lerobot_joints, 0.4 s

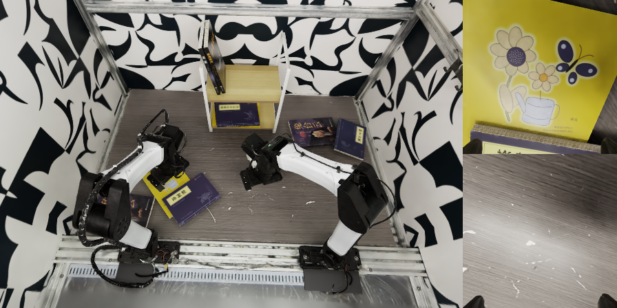R joints 46 101 76 -59 -2 24, 236 -59 83, 3 10 -99, 35 -93 -8, 83. L joints -11 87 57 -56 -5 -64, 251 261 66, 4 8 -100, 78 -62 -2, 90. Camera -125 38 904, 50 0 -86, 3 -100 2
{"right_j1.pos": 45.8, "right_j2.pos": 101.4, "right_j3.pos": 75.5, "right_j4.pos": -59.0, "right_j5.pos": -2.4, "right_j6.pos": 24.4, "right_grip.pos": 92, "left_j1.pos": -11.4, "left_j2.pos": 87.2, "left_j3.pos": 56.7, "left_j4.pos": -56.2, "left_j5.pos": -5.1, "left_j6.pos": -64.2, "left_grip.pos": 99}

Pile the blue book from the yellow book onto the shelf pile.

{"right_j1.pos": 66.6, "right_j2.pos": 111.3, "right_j3.pos": 87.0, "right_j4.pos": -56.2, "right_j5.pos": 6.0, "right_j6.pos": 31.1, "right_grip.pos": 85, "left_j1.pos": -5.2, "left_j2.pos": 93.6, "left_j3.pos": 63.4, "left_j4.pos": -65.3, "left_j5.pos": 7.5, "left_j6.pos": -53.7, "left_grip.pos": 99}
